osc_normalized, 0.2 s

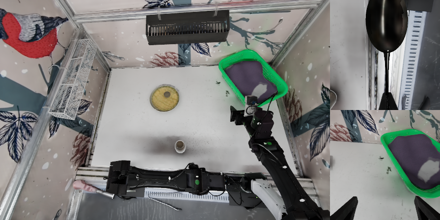R 345 -268 187, 89 9 -45, 11 -99 0, 87. L 5 -68 109, 0 -18 -98, -100 -6 1, 4. Camera 5 10 925, 40 12 -91, 5 -99 -11

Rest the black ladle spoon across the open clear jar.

[0.000, 0.000, 0.000, 0.000, 0.000, 0.000, -0.84, 0.134, 0.107, 0.059, -0.001, -0.004, 0.138, 1.00]
